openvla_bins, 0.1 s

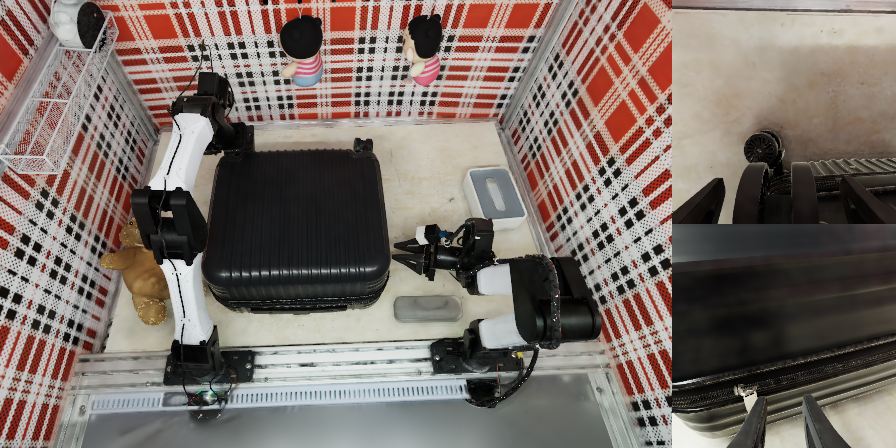R 149 66 911, -96 -11 25, 23 -83 51, 28. L -261 -198 988, 4 10 99, 100 -5 -3, 78. Camera 930, -1 -50 -86

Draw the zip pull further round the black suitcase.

128 128 128 128 128 128 78 128 128 128 128 128 128 223
